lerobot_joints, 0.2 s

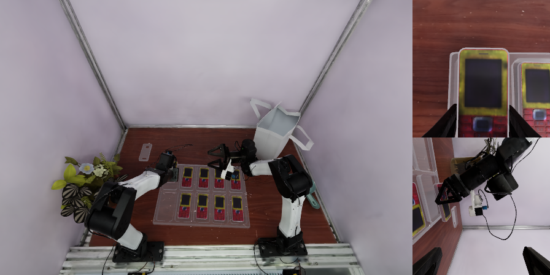R joints 21 114 56 57 -74 -91, 349 -4 181, -7 100 -2, 2 3 100, 94. L joints -19 90 44 -12 -7 -14, 347 202 52, 54 -7 -84, -8 -100 3, 55. Camera -127 56 903, 65 -5 -76, -4 -100 3
{"right_j1.pos": 20.8, "right_j2.pos": 114.5, "right_j3.pos": 56.1, "right_j4.pos": 56.8, "right_j5.pos": -73.7, "right_j6.pos": -90.8, "right_grip.pos": 100, "left_j1.pos": -18.8, "left_j2.pos": 89.9, "left_j3.pos": 44.2, "left_j4.pos": -11.9, "left_j5.pos": -6.6, "left_j6.pos": -13.6, "left_grip.pos": 59}

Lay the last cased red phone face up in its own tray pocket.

{"right_j1.pos": 20.8, "right_j2.pos": 114.5, "right_j3.pos": 56.1, "right_j4.pos": 56.8, "right_j5.pos": -73.7, "right_j6.pos": -90.8, "right_grip.pos": 100, "left_j1.pos": -18.8, "left_j2.pos": 90.2, "left_j3.pos": 44.2, "left_j4.pos": -11.8, "left_j5.pos": -6.7, "left_j6.pos": -13.4, "left_grip.pos": 16}
